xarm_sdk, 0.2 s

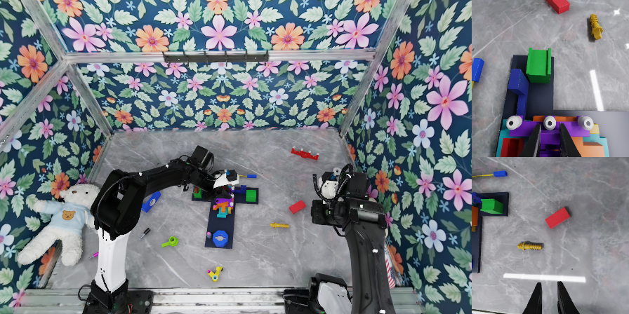R 218 -306 179, 45 18 -88, 0 -98 -20, 16. L 353 -29 59, -6 -71 -70, -100 5 3, 19. Camera -119 -67 883, 62 1 -78, 0 -100 -1
right.set_servo_cartesian([217.8, -306.1, 179.1, -166.9, -25.9, -6.0])
right.set_gripper_position(143)
left.set_servo_cartesian([353.1, -29.2, 59.3, 177.4, -45.7, -91.2])
left.set_gripper_position(175)

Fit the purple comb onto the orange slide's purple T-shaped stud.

right.set_servo_cartesian([217.8, -306.1, 179.0, -166.9, -25.9, -6.0])
right.set_gripper_position(138)
left.set_servo_cartesian([354.3, -28.2, 57.6, 177.3, -45.1, -84.1])
left.set_gripper_position(62)
